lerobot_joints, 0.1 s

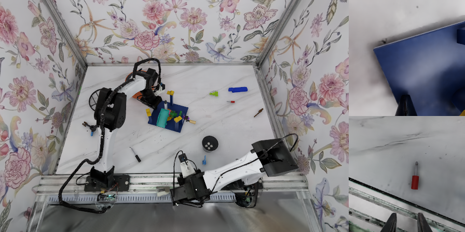R joints 104 86 44 -45 34 82, 30 -55 49, 52 17 -83, 36 -93 3, 25. L joints -23 131 104 -60 12 11, 403 100 23, -4 -21 -98, -55 -81 20, 0. Camera -159 4 903, 50 -1 -87, -1 -100 0
{"right_j1.pos": 104.3, "right_j2.pos": 85.8, "right_j3.pos": 43.7, "right_j4.pos": -44.9, "right_j5.pos": 33.6, "right_j6.pos": 82.2, "right_grip.pos": 27, "left_j1.pos": -22.7, "left_j2.pos": 131.4, "left_j3.pos": 103.8, "left_j4.pos": -60.1, "left_j5.pos": 12.5, "left_j6.pos": 11.3, "left_grip.pos": 0}

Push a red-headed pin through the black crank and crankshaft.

{"right_j1.pos": 107.4, "right_j2.pos": 89.6, "right_j3.pos": 40.5, "right_j4.pos": -41.9, "right_j5.pos": 45.1, "right_j6.pos": 92.5, "right_grip.pos": 27, "left_j1.pos": -22.8, "left_j2.pos": 134.8, "left_j3.pos": 102.9, "left_j4.pos": -57.0, "left_j5.pos": 12.0, "left_j6.pos": 11.3, "left_grip.pos": 0}
